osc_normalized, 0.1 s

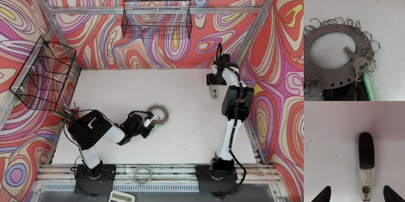R 525 -373 96, 39 -3 -92, -2 -100 2, 70. L 263 23 24, 51 -63 -58, -77 -64 1, 2. Camera -184 -1 937, 56 2 -83, 1 -100 -2

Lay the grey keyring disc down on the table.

[0.000, 0.000, 0.000, 0.000, 0.000, 0.000, -0.59, 0.016, -0.010, -0.002, 0.000, 0.000, 0.000, 1.00]
